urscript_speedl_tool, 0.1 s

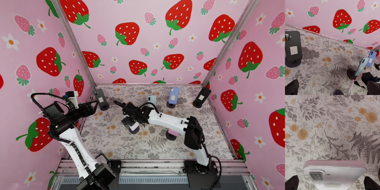R -86 731 388, -38 83 40, 69 -4 72, 95. L -296 544 379, 33 35 88, 87 -47 -14, 95. Camera 888, 0 77 63, 100 0 0

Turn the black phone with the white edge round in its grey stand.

speedl(in_tool([0.054, 0.007, -0.198, 0.00, 0.00, 0.00]), a=5) # right
rq_move(0) # right
speedl(in_tool([0.000, 0.000, 0.000, 0.00, 0.00, 0.00]), a=5) # left
rq_move(0) # left
